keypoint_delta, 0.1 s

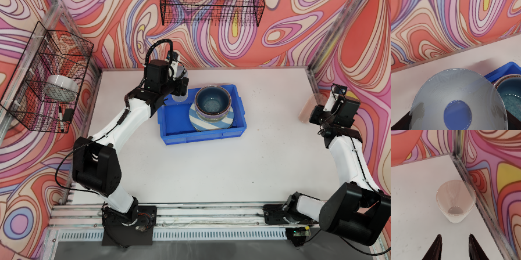R 477 710 467, 28 59 75, 94 -1 -34, 29. L -79 654 586, 30 51 81, 94 0 -35, 80. Camera 896, -1 88 48, 100 1 0

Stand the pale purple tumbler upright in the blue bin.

R502512503492501501501502499 L499498500477500509523500491
